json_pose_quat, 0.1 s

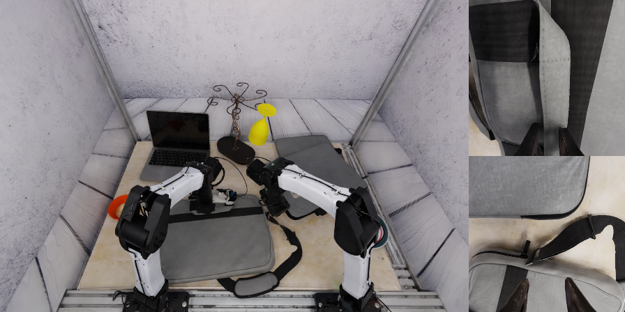R 288 -91 110, 4 -16 -99, -91 -41 3, 35. L 312 162 65, 2 -4 -100, -99 -14 -1, 17. Camera -128 63 876, 66 0 -75, 0 -100 1
{"right": {"position": [0.288, -0.091, 0.110], "rotation": [0.054, 0.837, -0.542, 0.059], "gripper": 0.035}, "left": {"position": [0.312, 0.162, 0.065], "rotation": [0.009, 0.755, -0.656, 0.020], "gripper": 0.017}}

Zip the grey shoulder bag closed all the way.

{"right": {"position": [0.285, -0.092, 0.109], "rotation": [0.059, 0.837, -0.541, 0.057]}, "left": {"position": [0.312, 0.161, 0.064], "rotation": [0.013, 0.756, -0.654, 0.021], "gripper": 0.011}}
